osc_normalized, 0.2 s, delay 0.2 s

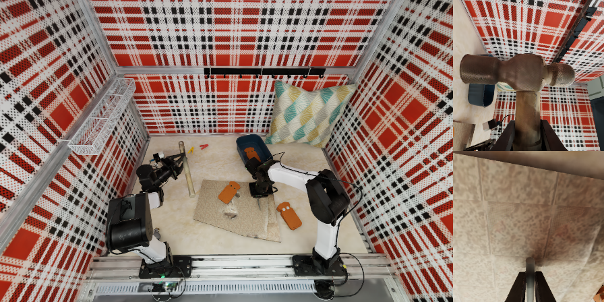R 294 -93 37, 1 3 -100, 9 -100 -3, 8. L 394 256 225, 76 -65 2, 3 7 100, 21. Camera -123 75 884, 64 -1 -76, -1 -100 1

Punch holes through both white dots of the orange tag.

[0.000, 0.000, 0.000, 0.000, 0.000, 0.000, 1.00, 0.000, 0.000, 0.000, 0.000, 0.000, 0.000, 1.00]
